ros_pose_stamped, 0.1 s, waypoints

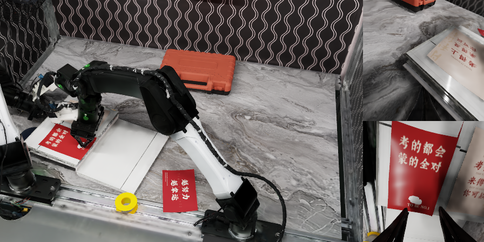R 168 179 77, 1 23 -97, 100 8 3, 57. L 293 344 24, 33 -76 -57, -84 -51 20, 0. Camera -569 -286 938, 70 17 -70, 23 -97 0
right_pose: {position: {x: 0.1679, y: 0.1792, z: 0.0769}, orientation: {x: -0.670, y: -0.733, z: -0.091, w: 0.074}}
right_gripper: {position: 0.0566}
left_pose: {position: {x: 0.2925, y: 0.3440, z: 0.0238}, orientation: {x: 0.793, y: -0.393, z: 0.356, w: 0.300}}
left_gripper: {position: 0.0000}

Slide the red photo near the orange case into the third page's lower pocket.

right_pose: {position: {x: 0.1684, y: 0.1583, z: 0.0700}, orientation: {x: -0.665, y: -0.743, z: -0.054, w: 0.052}}
right_gripper: {position: 0.0561}
left_pose: {position: {x: 0.2933, y: 0.3446, z: 0.0235}, orientation: {x: 0.793, y: -0.393, z: 0.355, w: 0.300}}
